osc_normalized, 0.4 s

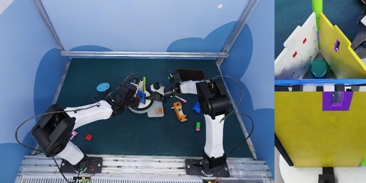R 379 -41 49, -6 90 -43, 100 7 -1, 7. L 343 44 131, 70 -36 -62, -45 -89 1, 50. Camera -123 27 847, 57 2 -82, 2 -100 0

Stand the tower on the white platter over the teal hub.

[-0.002, -0.003, 0.000, 0.000, 0.010, -0.003, 0.96, 0.007, 0.009, -0.003, -0.003, 0.002, -0.066, 0.31]
